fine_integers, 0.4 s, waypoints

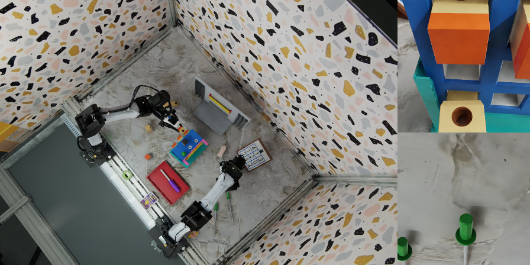R 359 -313 77, -21 -36 -91, 87 -50 -1, 35. L 371 75 139, 17 -89 -43, -98 -20 1, 25. Camera 289 -169 1508, 10 12 -99, 76 -65 0
35859,-31258,7685,24922,14435,-5518,3486,37102,7469,13905,17022,-13870,10715,2524

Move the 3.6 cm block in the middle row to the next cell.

35830,-31263,7694,24921,14436,-5521,3608,37700,5983,14625,17009,-13801,10867,0
